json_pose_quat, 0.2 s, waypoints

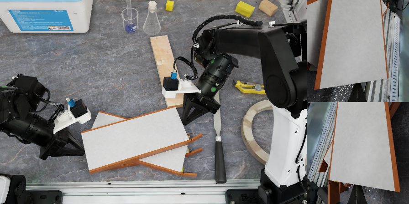R 207 -110 63, -58 49 -65, 81 26 -53, 0. L 121 163 61, -20 -71 -67, -82 -26 51, 0. Camera -119 -8 727, 50 -2 -87, -1 -100 2
{"right": {"position": [0.207, -0.110, 0.063], "rotation": [0.416, -0.609, -0.675, 0.015], "gripper": 0.000}, "left": {"position": [0.121, 0.163, 0.061], "rotation": [0.390, 0.786, -0.467, 0.106], "gripper": 0.000}}

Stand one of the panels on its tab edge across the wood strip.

{"right": {"position": [0.209, -0.089, 0.110], "rotation": [0.445, -0.598, -0.667, -0.025], "gripper": 0.001}, "left": {"position": [0.140, 0.147, 0.119], "rotation": [0.411, 0.759, -0.476, 0.167]}}
